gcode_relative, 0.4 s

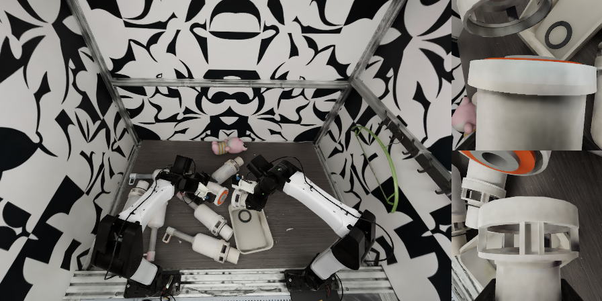R 249 -74 187, 7 25 -97, 89 -45 -6, 51. L 320 88 159, 17 -72 -67, -67 41 -61, 72. Camera -91 66 900, 65 -5 -76, -3 -100 4

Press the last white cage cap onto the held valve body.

T1 G91 G1 X-23.2 Y16.5 Z7.4 A-2.8 B1.4 C-3.3 S37.5
T2 G91 G1 X0.7 Y0.7 Z-0.4 A-0.1 B0.2 C-0.2 S57.4
